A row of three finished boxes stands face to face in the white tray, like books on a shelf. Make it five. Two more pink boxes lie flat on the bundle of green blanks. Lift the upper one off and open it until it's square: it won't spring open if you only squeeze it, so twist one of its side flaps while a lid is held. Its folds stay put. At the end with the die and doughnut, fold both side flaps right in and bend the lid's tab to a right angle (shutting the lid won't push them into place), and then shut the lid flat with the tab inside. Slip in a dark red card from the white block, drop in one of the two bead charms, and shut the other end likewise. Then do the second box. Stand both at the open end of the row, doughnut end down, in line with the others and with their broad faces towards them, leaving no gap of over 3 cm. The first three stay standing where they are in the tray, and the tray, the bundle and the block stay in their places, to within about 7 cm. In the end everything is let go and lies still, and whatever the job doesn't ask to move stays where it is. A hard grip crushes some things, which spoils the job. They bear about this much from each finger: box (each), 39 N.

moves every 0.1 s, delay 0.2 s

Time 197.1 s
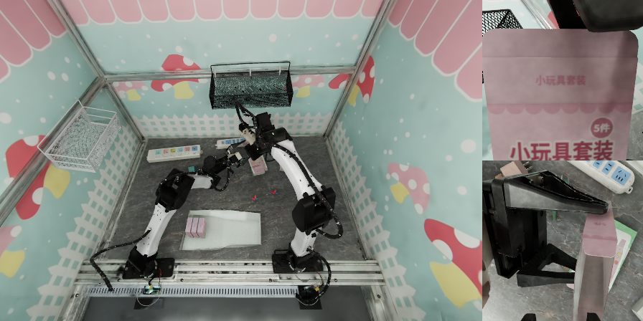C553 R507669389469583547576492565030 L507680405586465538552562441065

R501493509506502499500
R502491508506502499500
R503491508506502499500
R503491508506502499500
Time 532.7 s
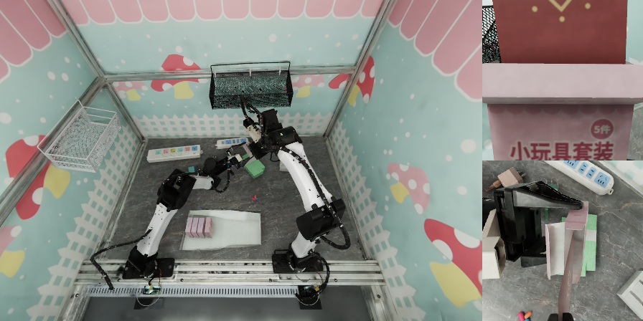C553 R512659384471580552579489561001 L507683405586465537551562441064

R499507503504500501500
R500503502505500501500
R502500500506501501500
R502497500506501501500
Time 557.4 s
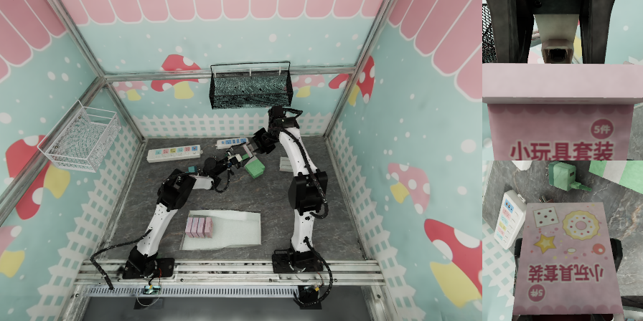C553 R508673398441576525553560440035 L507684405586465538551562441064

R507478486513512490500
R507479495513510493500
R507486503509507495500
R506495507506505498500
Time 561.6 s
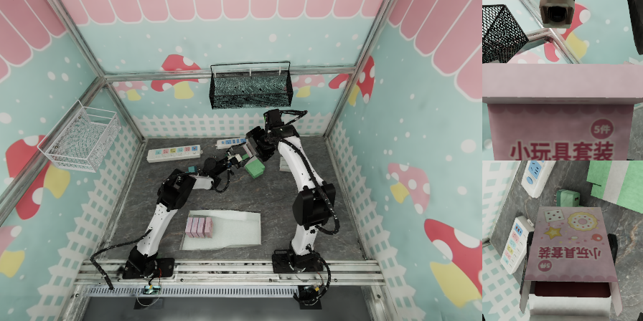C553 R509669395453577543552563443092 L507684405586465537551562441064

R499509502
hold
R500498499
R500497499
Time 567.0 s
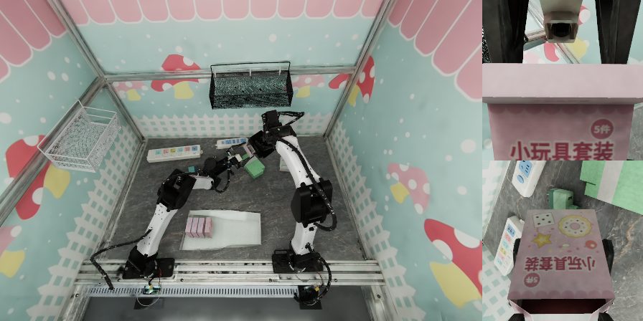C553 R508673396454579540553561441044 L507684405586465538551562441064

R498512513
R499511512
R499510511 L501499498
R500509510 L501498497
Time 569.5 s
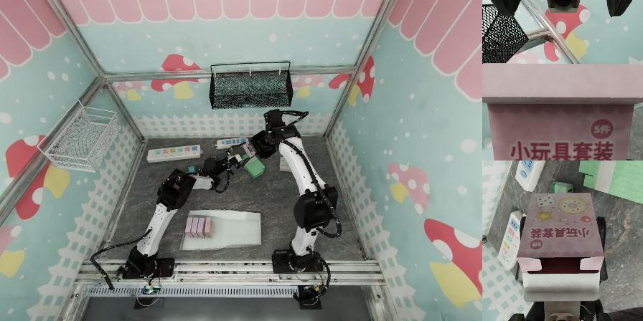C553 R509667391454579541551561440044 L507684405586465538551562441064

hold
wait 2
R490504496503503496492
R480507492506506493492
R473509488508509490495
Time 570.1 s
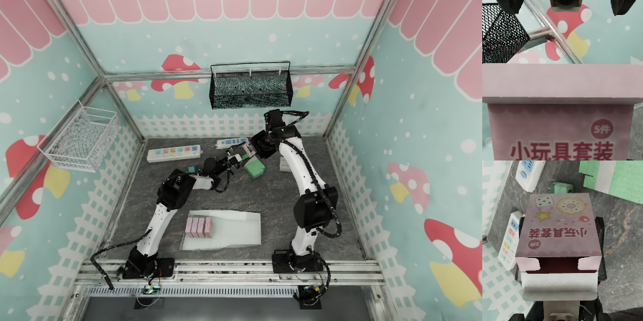C553 R509667391454579541551561440041 L507684405585465538552562441064

R472509488509509490500
R484506496509510492500
R495510507507510494500
R502512513505508496500
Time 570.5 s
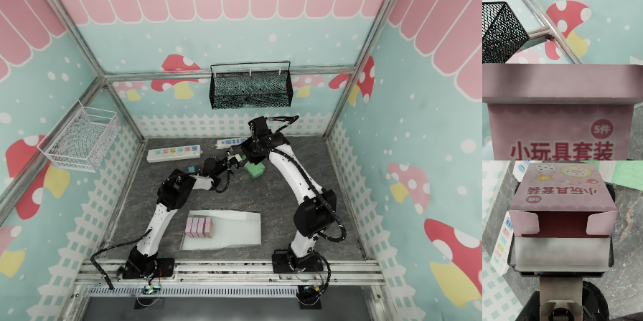C553 R498670385463580548555560442036 L507684405585465538552562441064

R502513514504506497500
R500513510502503497500
R499515508501502498500
R499517508
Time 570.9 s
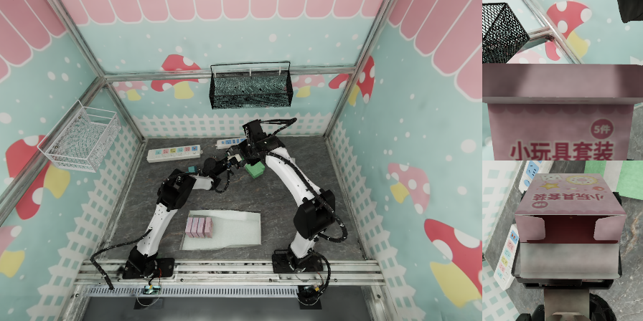C553 R499670388467578554552562442036 L507684405585465538552562441064

R498520509499501497500
R498521510498501497500
R499523510498501497500
R499520509499501497500
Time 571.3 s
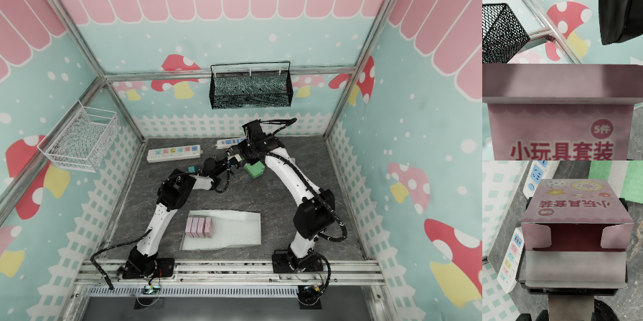C553 R499671390467577554552563442036 L507684405585465538552562441064

R500515507
R501515505
R501515504
R501516504498501497500
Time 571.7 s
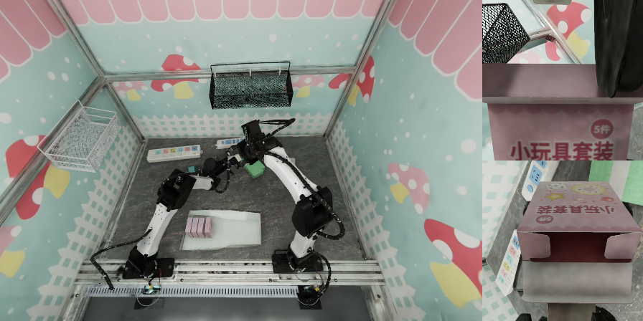C553 R498672391467577555552563442036 L507684405585465538552562441064

R501516503498501497500
R501515503498500498500
R501510501
R500504501
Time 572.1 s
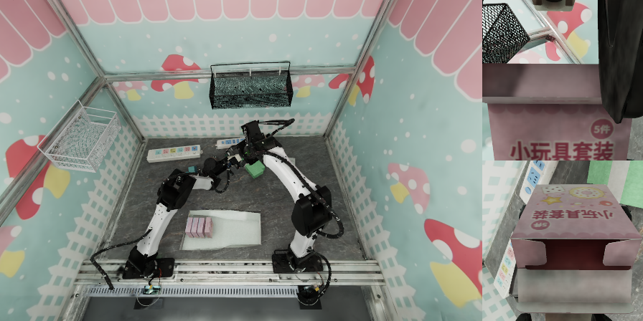C553 R498674391469578554552562441036 L507684405585465538552562441064

hold
hold
R505498502
R510497504
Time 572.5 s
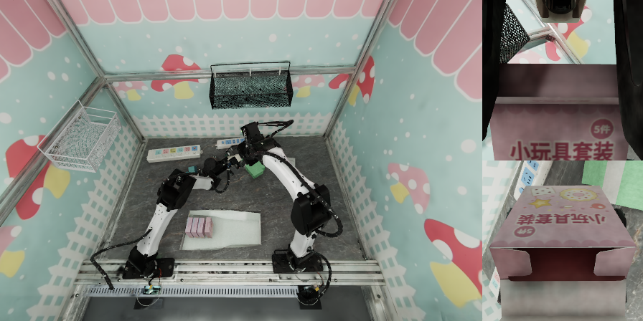C553 R498676392469578554553561441036 L507684405585465538552562441064

R513494505
R516491505
R520489507501502498500
R523488508502504496500 L500497499
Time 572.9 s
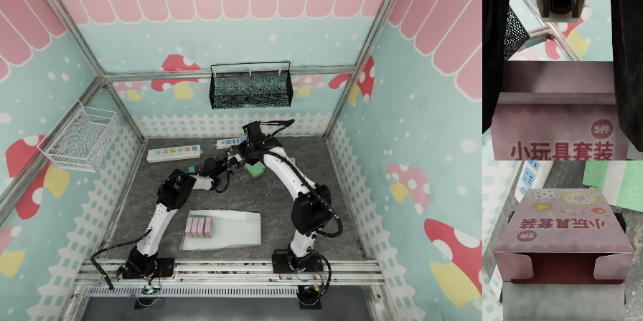C553 R499676392467578553553562442036 L507684405585465539552561441064

R523490511506508493500 L500496498
R522492513508511490500 L500495497
R518497515509512489500 L500495497503501499500
R513502516509511490500 L500495497503501499500
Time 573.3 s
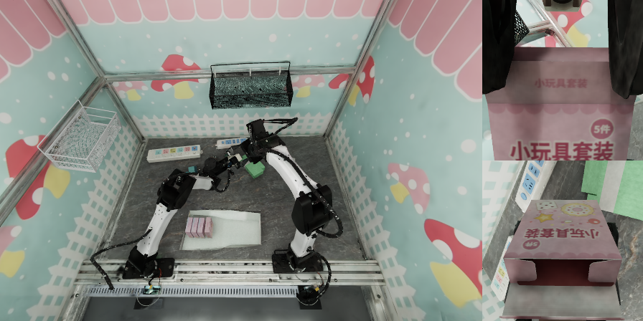C553 R503675394471578555553561441036 L507685406585466540552561440064

R506508516506508493500 L501497498
R504512517504506496500
R502510513502504498500
R503508510502504498500 L502498498
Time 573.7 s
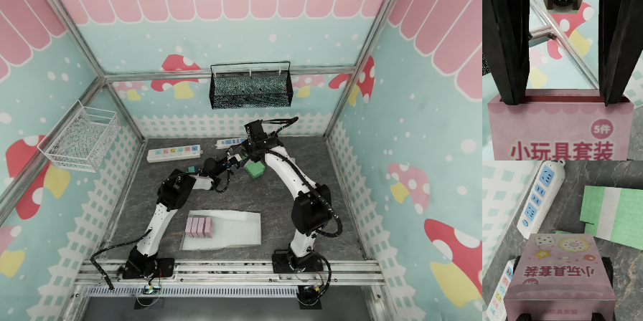C553 R505675397480576561554561442036 L506684406585465540553561441064

R505507507501504498500 L504496495
R505507507501504498500 L504496495
R506499499502505496500 L504496495
R508491492503507495500 L503496495
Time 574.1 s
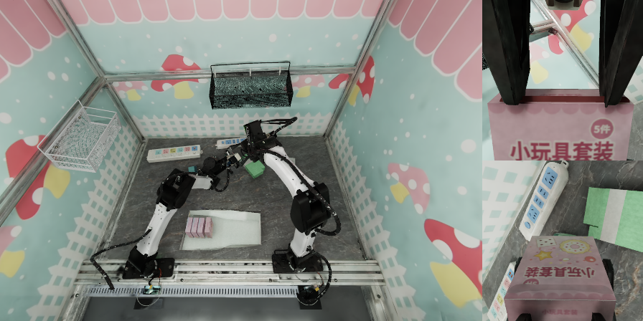C553 R505676399480576562554562442036 L505685407585466541553561441064

R509483485506510492540 L503496495
R510476478508512491540 L503496495
R510480481506510493532 L502497497
R506483485504506496511 L502504503497500501500
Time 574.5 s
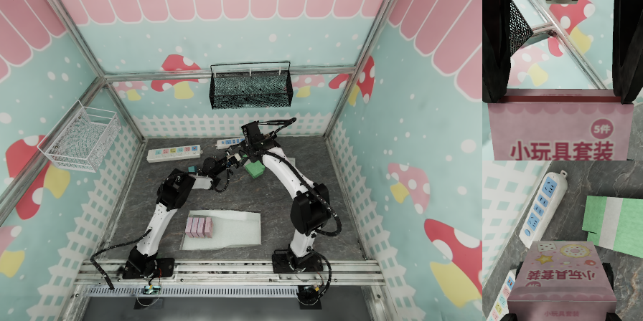C553 R506674397489574567554561441075 L506683405585463537553563442064

R507487490502504499506 L497510511494498503500
R506489490 L495511514494497503500
R504489490 L496512513494497503500
R502489489 L497510511494497503500
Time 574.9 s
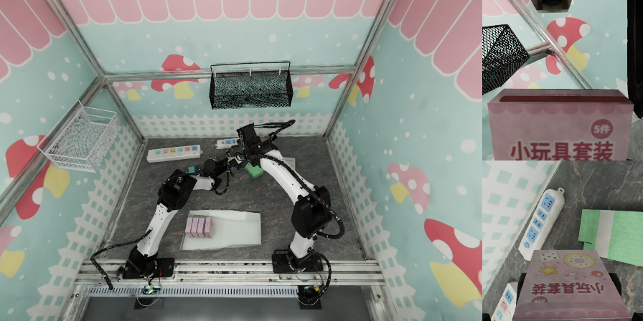C553 R507673396496572569554560441085 L508681402586461534552563443064

R502490491 L496507510496497502500
R501493494 L497504507497498501500
R499497497 L497501504
R498501499 L499499502
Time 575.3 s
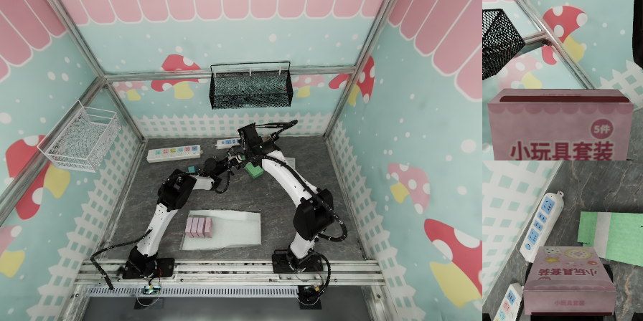C553 R508670394496571570552561441085 L508684404586465536551562440064

R498501500 L500498500
R498500501 L500498499
R498500501 L500498499
L500498499
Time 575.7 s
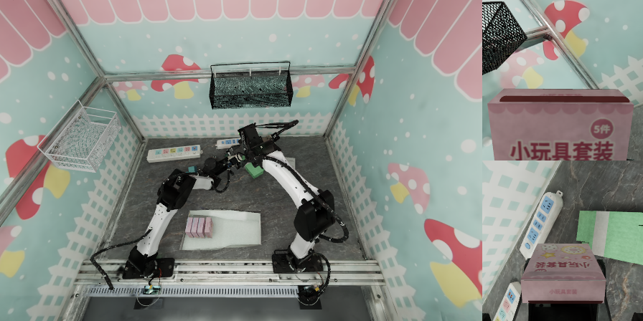C553 R508670393496572570552561440085 L507684405586465538551562440064

L500498499
L500498499
L500498499
L500498499
L500498499
L500498499
L500498499
L500498499
L500498499
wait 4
R498505506
R497511510
R497510510
R498512511
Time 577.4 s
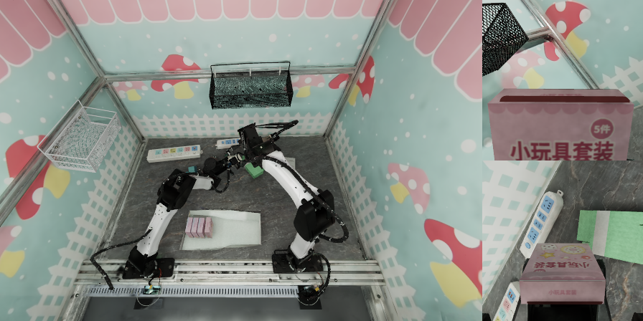C553 R508670394496572570553561441085 L507684405586465538551562441064

R498513510499499501500
R498514510
R499512507
R501512507
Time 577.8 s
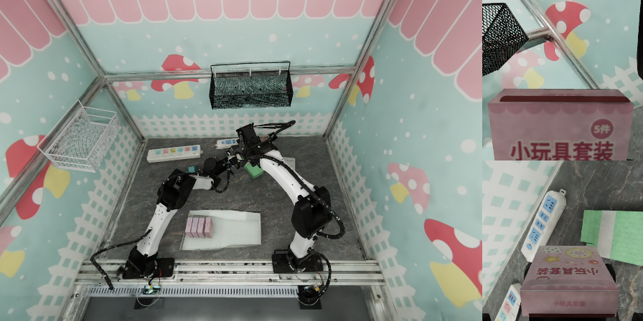C553 R506673397495571570552561441085 L507684405586465538551562441064

R502511506
R502513507
R502515507
R502516507497499500500
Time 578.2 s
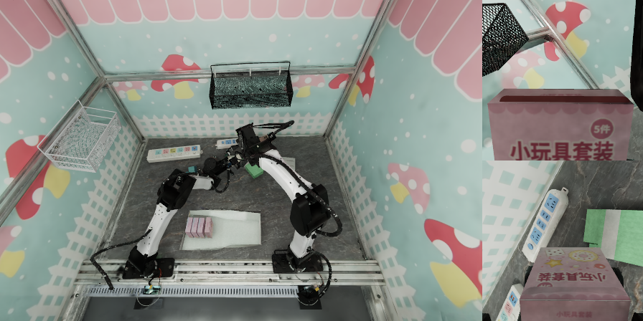C553 R505674398494571570552562441085 L507684405586465538552562441065

R502514505
R503512503
R502508501499499500495
R503506501499499500495
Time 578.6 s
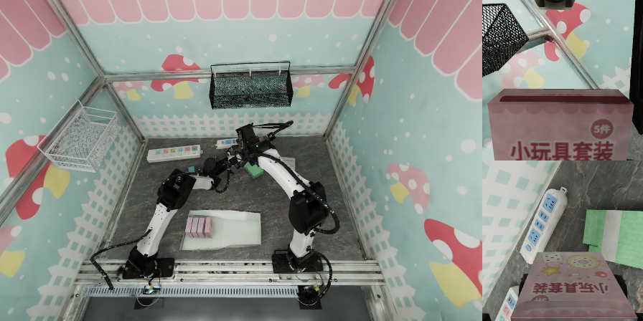C553 R505676400494572569552561441085 L507684405586465538552562441065

R503507501499499500493
R503507500498499499493
R503507500499500499493
R502505500499500499493
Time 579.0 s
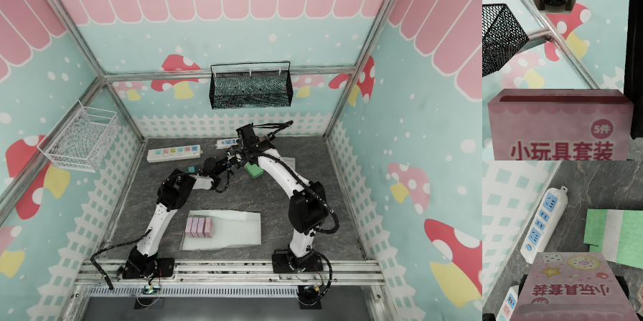C553 R505677400494572569552562441078 L507684405586465538552562441065

R501504500499500500493
R501502500499500500493
R501501500500500500493
R501501500500500500493
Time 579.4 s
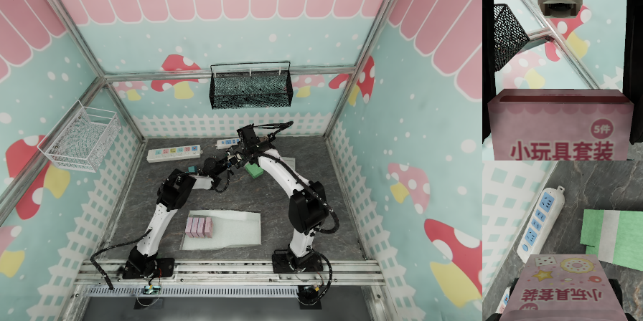C553 R506678400493572569552561441066 L507683405585465538552562441065

R501501500500500500493
R501501500500500500495 L501502499
R501501500500500499506
hold
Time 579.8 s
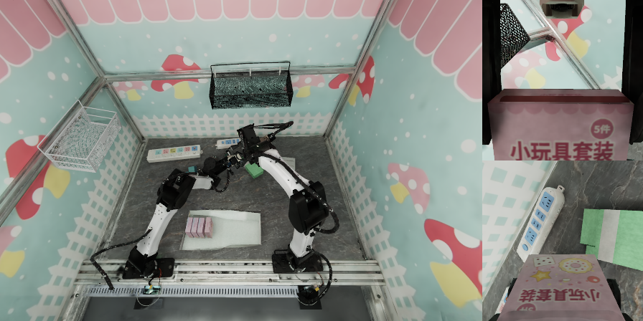C553 R506678400493572569552561441065 L507683405586465538552562441065

hold
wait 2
L500501500500500500519
L499501500500500500519
L499501500500500500512
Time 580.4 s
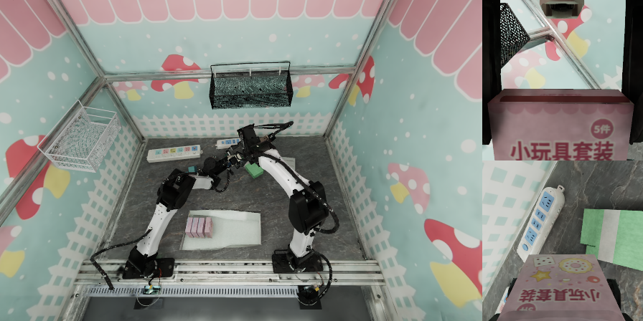C553 R506678400493573569552561441065 L507683405586465538552562441067

hold
R500498500 L500502501
R500498500 L500502501
R500498500 L500503501
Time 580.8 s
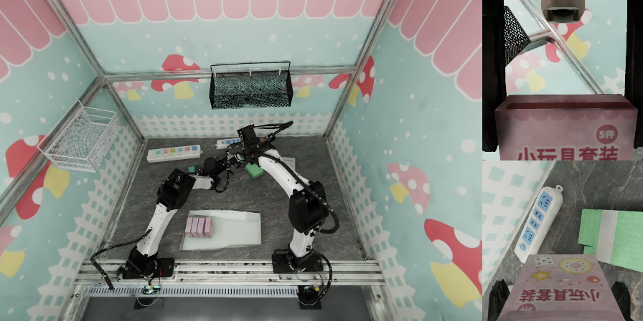C553 R506679400494573568553560441065 L507683405586464537552562441082

R500498500 L500503501
L486503495
R499498500 L473504489498499501500
L463504484
R499498500 L456496486498497501500
L455490488498496501500
L457490487497496502500
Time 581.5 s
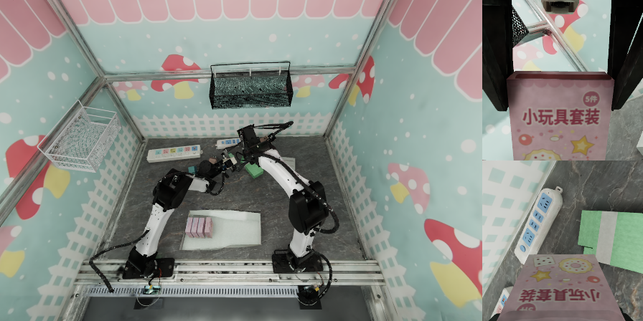C553 R506679400494573568553560440065 L497686401586468540551561439082

L458491488497496503500
L458495488495495504500
L459500489494495505500
R496500495499495498500 L458502490493495505500
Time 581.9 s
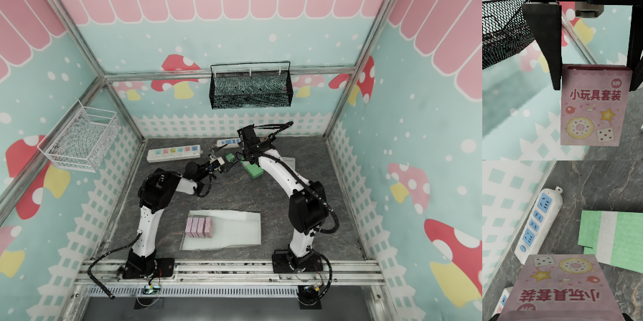C553 R506679400494573568553560440065 L483682398584472546553560440082

R491501489499490496500 L459505491492495506500
R488503486498487494500 L460508491491495507500
R485504481498483493500 L460510491490496507500
R485505477497481492500 L460511491490496507500
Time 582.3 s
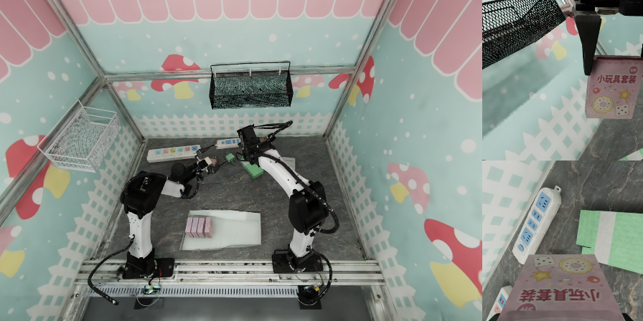C553 R506679400494573568556559441065 L470679395582476552555559440082

R486506476497481492500 L460513491490496507500
R487504474497480492500 L460514490489496508500
R487502473498480493500 L460514489489496508500
R488502473498480493500 L462515489488496507500
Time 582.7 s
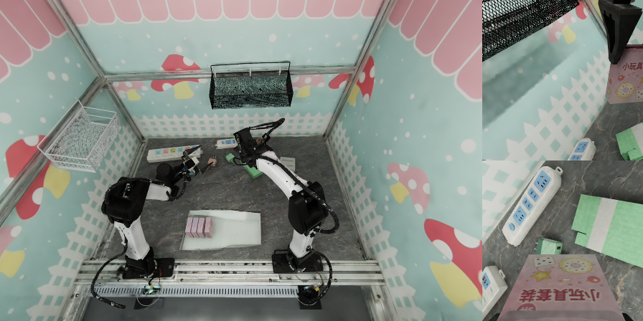C553 R502681396491575565568553449065 L456677393579483558556557440082

R488503472498480493500 L461517490488496507500
R487504472498479493500 L461520489487496507500
R488505473497479494500 L462520489486497507500
R487505470497477493500 L476521491488499506500
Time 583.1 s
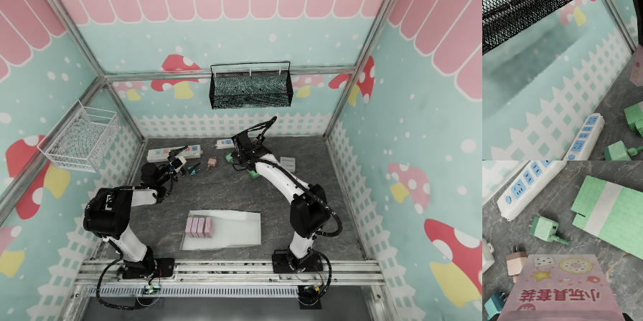C553 R498682390486577562581545462065 L440674390575491566558556441082

R486505467498475492500 L491522494490501504500
R485506463498473491500 L501525497491502503500
R485507462498471491500 L503524497492502502500
R487507462498471491500 L502520498494502501500
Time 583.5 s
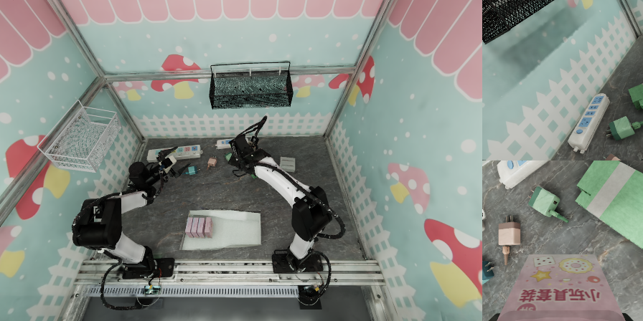C553 R495684384481580557589538475065 L433674388573496568558556441082

R488507462498471492500 L502518498495501501500
R489507461499471492500 L502516499496501501500
R489507461499470492500 L501514500496501501500
R490508461499470492500 L501510501
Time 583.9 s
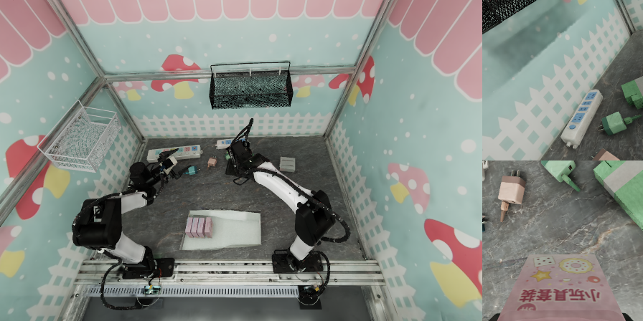C553 R491686375476582551596529498065 L433676388574499568557554439082

R491508461499470493500 L501505500
R492509460499470493500
R493508460499470493500
R493508460499470494500
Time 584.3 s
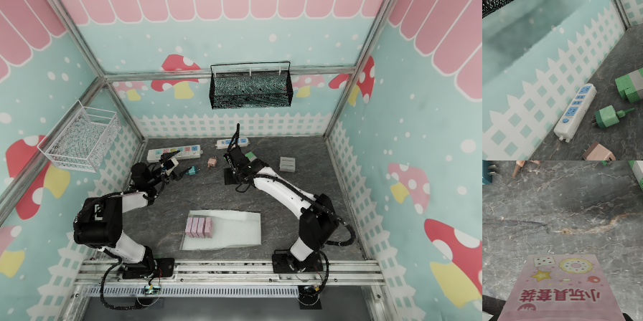C553 R487688365470585543594520526065 L433679388574502567556553436082

R494509460499470494500
R496509459499470495500
R496509458499470495500
R497509458499469495500
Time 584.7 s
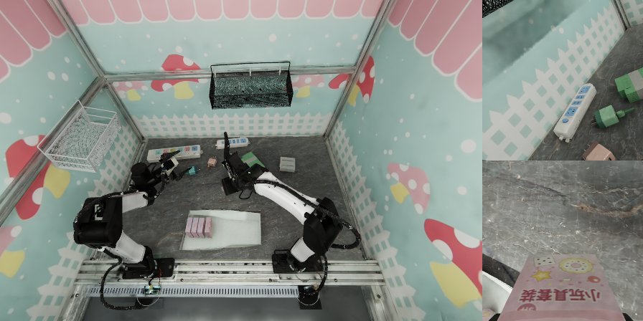C553 R486690357467587537587513547065 L433679388574502567556553436082

R497509458499469496500
R499510458499469496500
R500510458499470496500
R501509458499469497500
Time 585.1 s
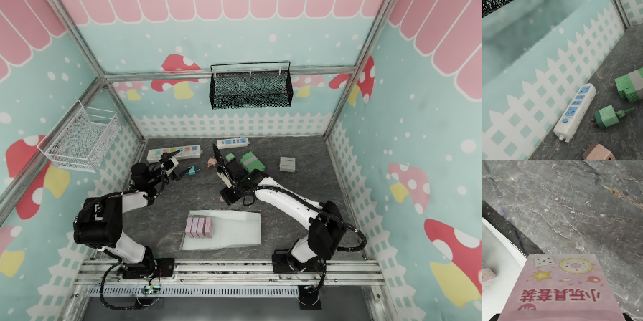C553 R484692347463589528570507571065 L433679388574502567556553436082

R501509458499469497500
R503510457499469498500
R503510457499469498500
R503508466498477499500
